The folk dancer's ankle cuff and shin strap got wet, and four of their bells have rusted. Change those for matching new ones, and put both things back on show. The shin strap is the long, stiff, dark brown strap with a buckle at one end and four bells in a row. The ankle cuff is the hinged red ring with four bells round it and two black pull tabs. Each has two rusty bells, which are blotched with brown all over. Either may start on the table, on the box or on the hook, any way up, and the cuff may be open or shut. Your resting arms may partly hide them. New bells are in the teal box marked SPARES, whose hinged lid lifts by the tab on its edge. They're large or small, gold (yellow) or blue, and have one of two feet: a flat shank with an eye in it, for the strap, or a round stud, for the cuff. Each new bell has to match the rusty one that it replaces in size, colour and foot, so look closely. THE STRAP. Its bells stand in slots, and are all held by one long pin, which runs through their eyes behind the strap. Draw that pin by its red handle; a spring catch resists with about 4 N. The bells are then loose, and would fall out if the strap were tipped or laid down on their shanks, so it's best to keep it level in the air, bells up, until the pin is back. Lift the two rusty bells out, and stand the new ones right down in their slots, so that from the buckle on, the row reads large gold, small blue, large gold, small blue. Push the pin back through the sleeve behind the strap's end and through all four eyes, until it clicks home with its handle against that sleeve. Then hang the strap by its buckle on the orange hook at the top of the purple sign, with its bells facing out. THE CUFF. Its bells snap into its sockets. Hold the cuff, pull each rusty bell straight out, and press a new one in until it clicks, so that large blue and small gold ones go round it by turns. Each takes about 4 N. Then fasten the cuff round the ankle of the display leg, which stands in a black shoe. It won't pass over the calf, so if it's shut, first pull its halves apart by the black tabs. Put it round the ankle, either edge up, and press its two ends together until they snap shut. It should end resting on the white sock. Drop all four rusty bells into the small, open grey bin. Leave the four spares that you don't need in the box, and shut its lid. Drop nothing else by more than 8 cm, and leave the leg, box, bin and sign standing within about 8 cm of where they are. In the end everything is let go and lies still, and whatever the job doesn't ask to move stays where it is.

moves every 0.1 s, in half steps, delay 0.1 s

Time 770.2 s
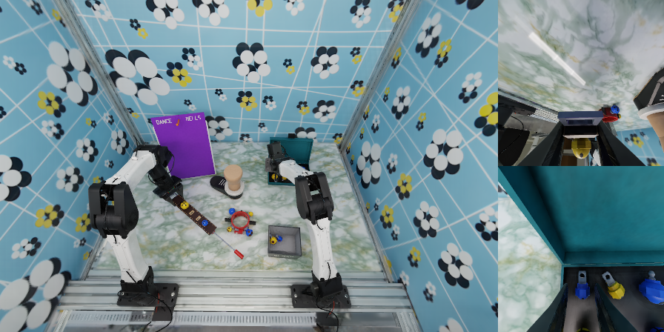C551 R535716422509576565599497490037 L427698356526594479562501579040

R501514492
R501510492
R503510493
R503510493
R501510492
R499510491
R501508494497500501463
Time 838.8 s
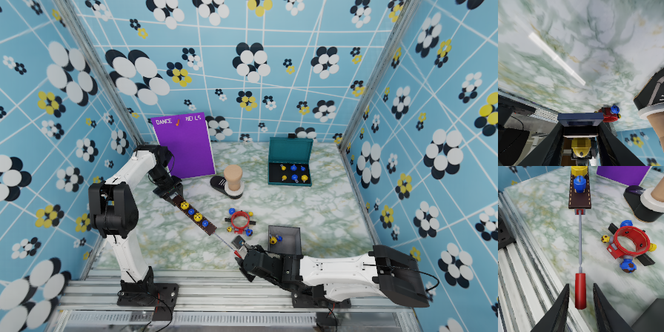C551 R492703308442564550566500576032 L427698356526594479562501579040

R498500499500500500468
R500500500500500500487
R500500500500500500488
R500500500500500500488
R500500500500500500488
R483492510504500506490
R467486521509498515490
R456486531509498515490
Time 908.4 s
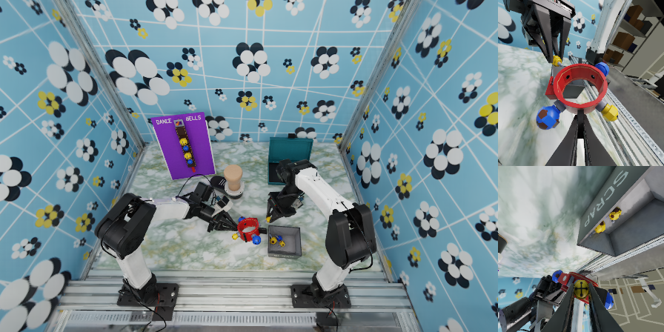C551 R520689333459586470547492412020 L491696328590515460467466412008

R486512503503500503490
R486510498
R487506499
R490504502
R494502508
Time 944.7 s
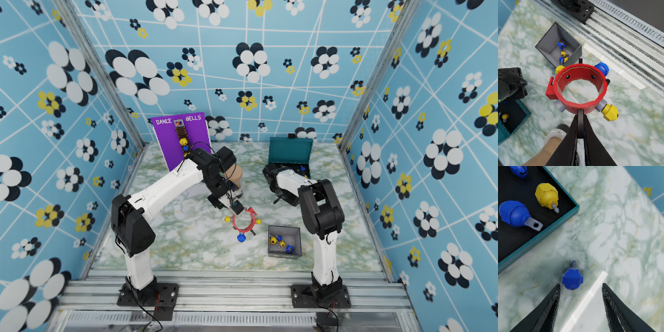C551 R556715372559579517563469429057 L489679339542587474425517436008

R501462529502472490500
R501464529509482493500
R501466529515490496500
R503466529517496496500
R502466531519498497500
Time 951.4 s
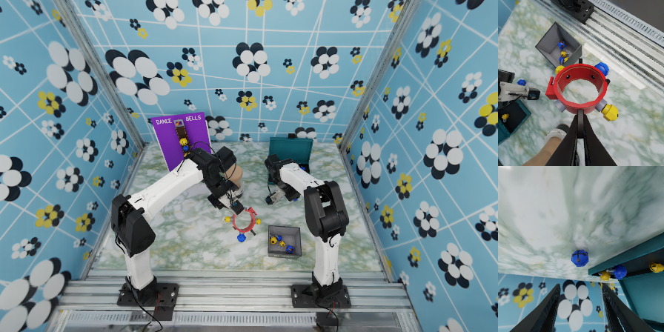C551 R551708376544586524455498590057 L489679339542587474425517436008

R498494506504474502500
R500484500507480503500
R502478494507482503500
R504480491507482503500
R503484493507484503500
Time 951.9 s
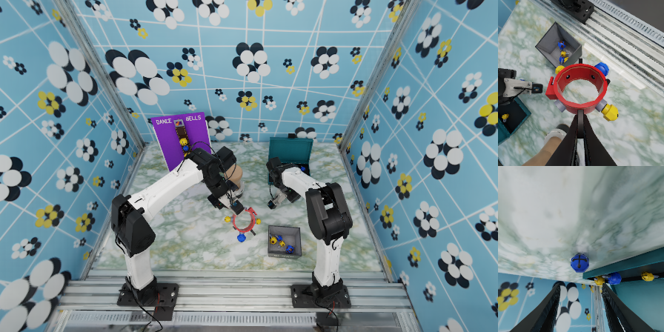C551 R552710375541587528443500582057 L489679339542587474425517436008

R502486496507490503500
R499486502508494501500
R497484503508496501500
R497486501508498501500
R498486499506498501500
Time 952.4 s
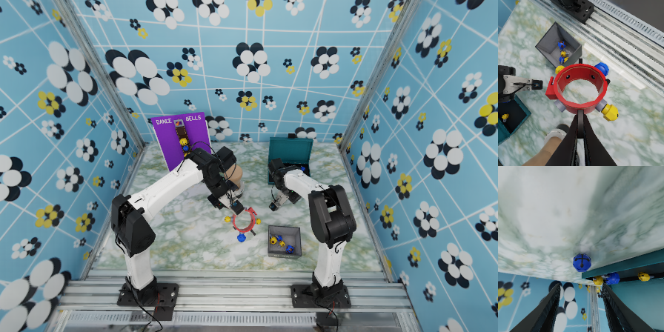C551 R552710375539587530439500579057 L489679339542587474425517436008

R498486499506498502500
R498486499506500502500
R500490500
R498496499
hold
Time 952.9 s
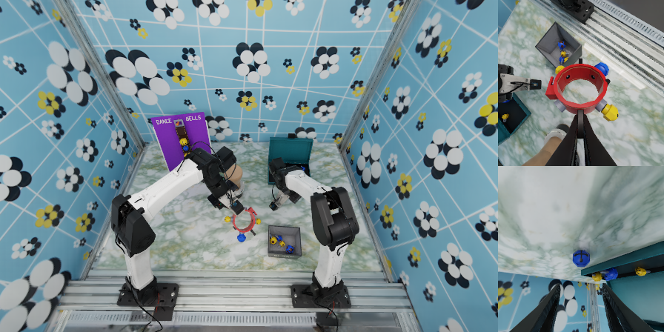C551 R552707375538586533439497579057 L489679339542587474425517436008

hold
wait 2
R498508504502500501500
R499516508
R499528508504500502500
R498536510
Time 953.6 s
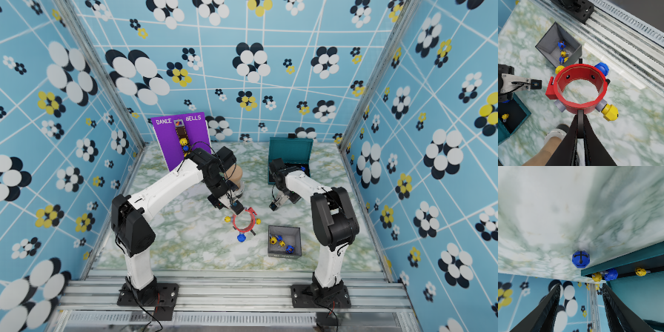C551 R552708375538586534439496579057 L489679339542587474425517436008

R499542506
R501542509
R503546508
R506550507
R510552502493500497500
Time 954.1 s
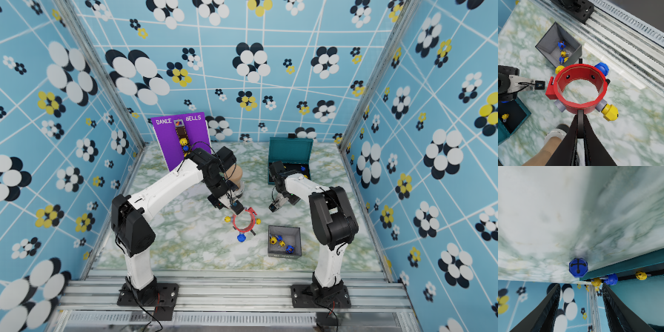C551 R552712376537586536439493579057 L489679339542587474425517436008

R512552498491500496500
R508542497491500496500
R506532496493500497500
R505524498494500498500
R505522498494500498500
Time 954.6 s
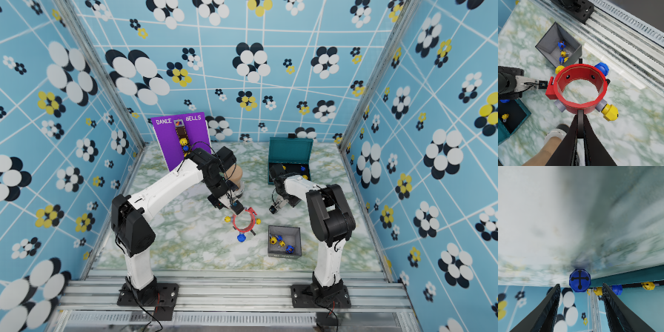C551 R553717376538586534439495579057 L489679339542587474425517436008

R506522496494500498500
R506522496493500497500
R506518496494500498500
R503512497
R502502501498500499460
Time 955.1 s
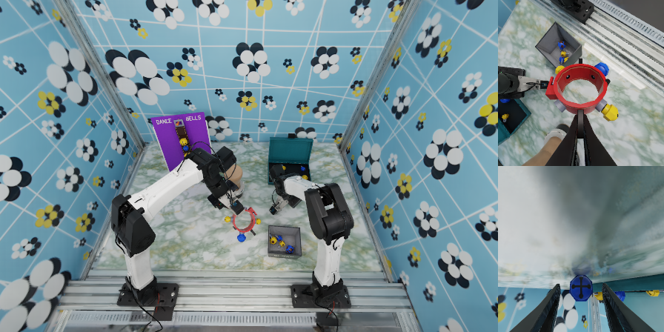C551 R553719376539586533440497580057 L489679339542587474425517436008

R500500500500500500460
R500500500500500500461
R500500500500500500472
R500500500500500500472
R500500500500500500472
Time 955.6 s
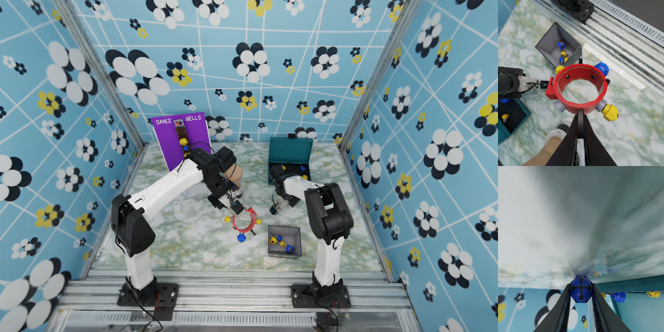C551 R553719376539586533439497580029 L489679339542587474425517436008

R500466500
R500434500
R499434502
R498440506
R498454504
R499466502
R498468506
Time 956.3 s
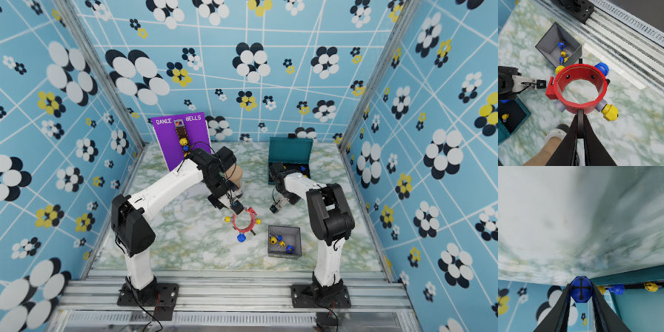C551 R553715375539587530439500580029 L489679339542587474425517436008

R499466508508500501490
R496468509508500501490
R499476508506500502490
R498488506
hold
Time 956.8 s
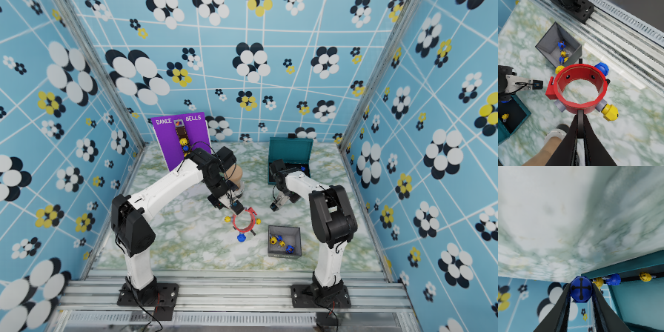C551 R553711376538586533439497580029 L489679339542587474425517436008

R501504498
R501504498
R500504500
R500504500
R500504500
R500504500
R500504500
hold
R500504500
R491500476491510507490
R480496455479522513490
R465484444473532521490
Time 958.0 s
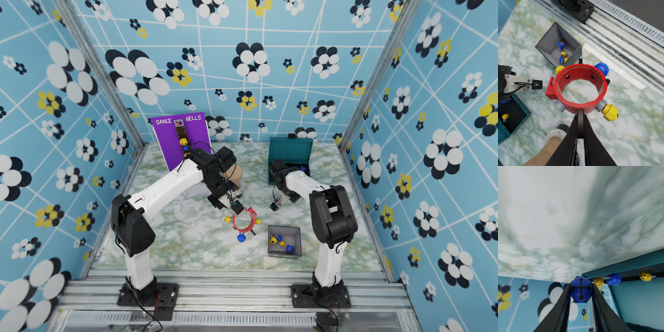C551 R553710375538587531441497581029 L489679339542587474425517436008

R457478438471538527490
R449484426466540529490
R447490412461542529490
R447494405459542530490
R451492402459544530490
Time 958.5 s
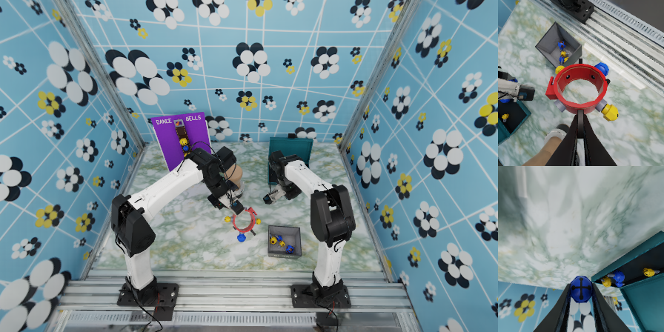C551 R546703369526596513460498591029 L489679339542587474425517436008

R454492404461544531490
R455488407463542530490
R455484409465542531490
R457476414467542531490
R457468414468544534490
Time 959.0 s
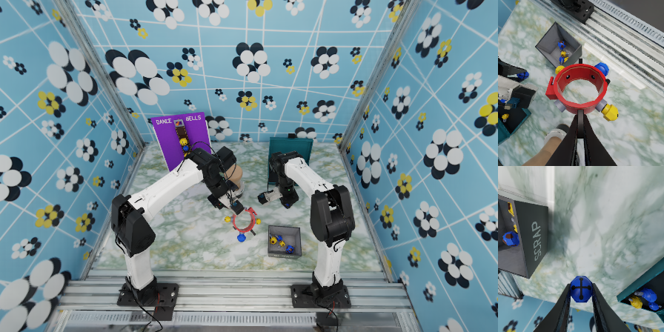C551 R539701356509599490481511598029 L489679339542587474425517436008

R457464412468544534490
R461462409466544533490
R460464406464544532490
R455462409462544534490
R450456413462544534490
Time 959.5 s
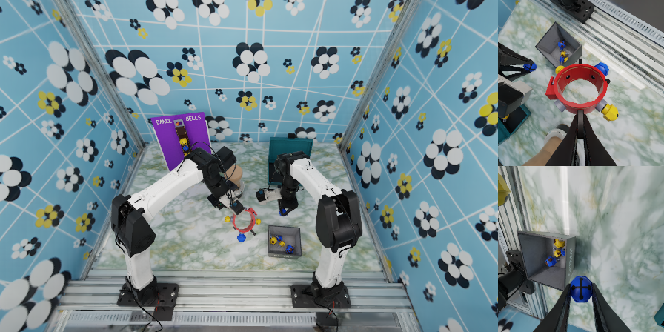C551 R533695344486596477501523597029 L489679339542587474425517436008

R445450426462546534490
R440444437460546533490
R436440457459546535490
R434436471459544535490
R432434497463544536490
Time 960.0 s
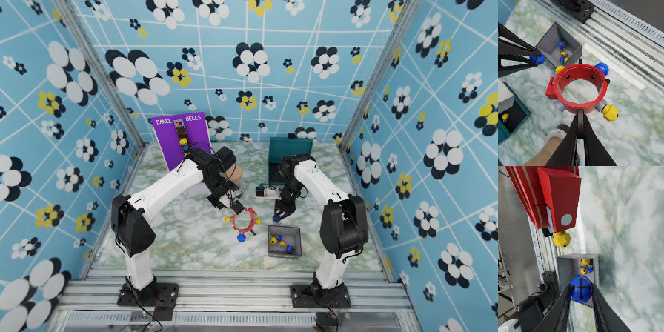C551 R525687336462587467518542589029 L489679339542587474425517436008

R430436516464544537490
R433446523461542535490
R438454528460542533490
R443456532458540532490
R447456532461538531490
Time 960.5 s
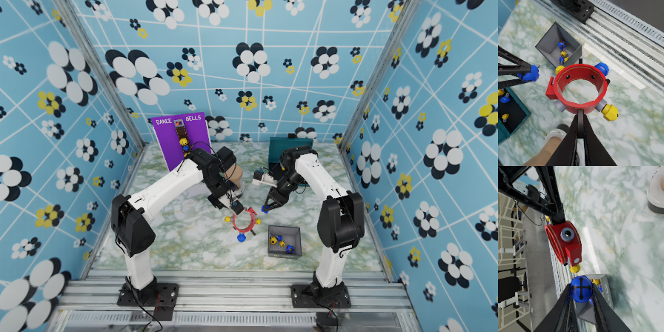C551 R515678342439573469528557578029 L489679339542587474425517436008

R457466523467530525490
R462472518468528523490
R464476522473524523490
R464478528475524522490
R468482530481522520490
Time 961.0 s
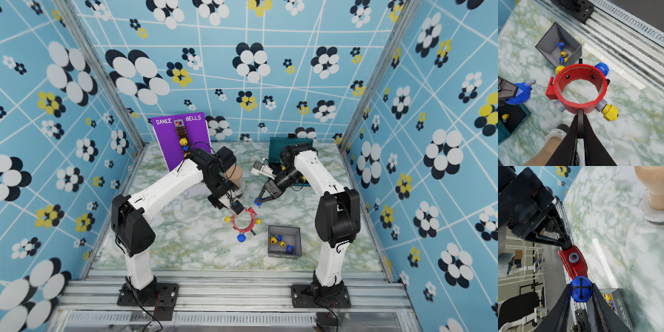C551 R509673347426561471532570564029 L489679339542587474425517436008

R472484525483518519490
R472488520484516517490
R471492516483516519490
R470494515481516518490
R469498511481516518490
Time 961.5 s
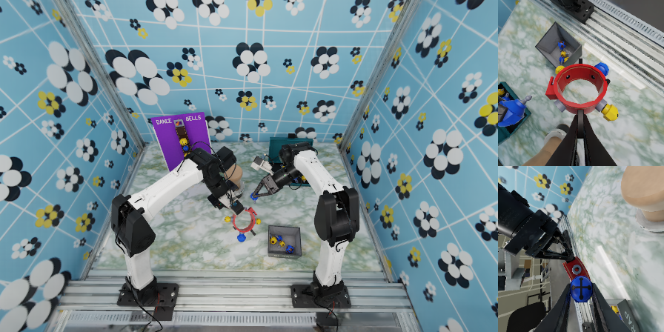C551 R506671351420554475533575557029 L489679339542587474425517436008

R472498505482514516490
R480496502486510513490
R483490499491506511490
R485486495495502511490
R486488492496502509490
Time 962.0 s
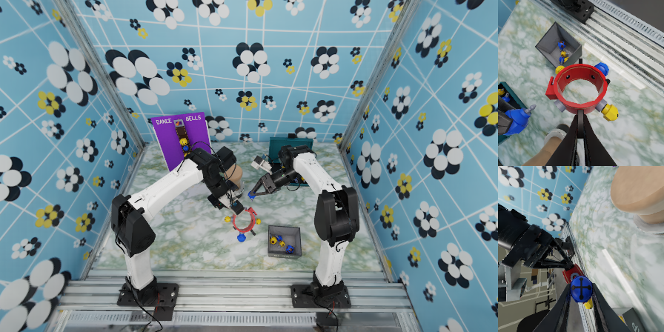C551 R504673353416550478534580550029 L489679339542587474425517436008

R489488491496500509490
R489488491497500507490
R492488492
R496492494
R499496497
